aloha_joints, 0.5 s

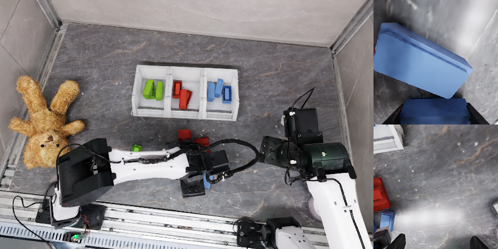R joints 12 60 59 -68 3 17, 212 -272 184, 34 2 -94, -10 -99 -6, 70. L joints -68 117 81 -53 0 8, 139 -51 22, 0 -1 -100, -97 -23 1, 63. Camera -28 -41 878, 39 3 -92, 11 -99 2
[-1.186, 2.043, 1.407, -0.920, 0.005, 0.144, 0.67, 0.212, 1.049, 1.021, -1.195, 0.059, 0.304, 0.75]

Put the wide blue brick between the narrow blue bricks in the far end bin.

[-1.157, 2.001, 1.487, -1.041, -0.005, 0.154, 0.54, 0.195, 1.000, 0.991, -1.223, 0.067, 0.176, 0.75]
